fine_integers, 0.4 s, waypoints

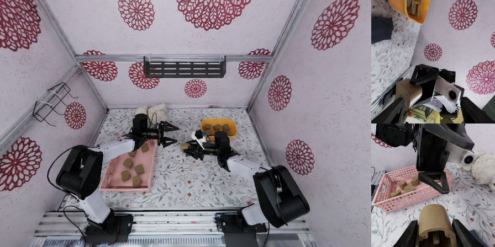R 313 -55 170, 25 94 -23, 95 -28 -15, 44. L 365 8 206, 3 -99 -15, 33 -13 93, 71. Camera -52 -41 799, 64 -1 -77, -1 -100 0
31298,-5500,17006,-16469,-10767,-11540,4408,36508,837,20596,16934,3127,-2282,7138

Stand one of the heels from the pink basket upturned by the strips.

29261,-8979,12506,-18679,-14344,-9112,3009,39484,-1395,19596,18281,4439,-2948,7180
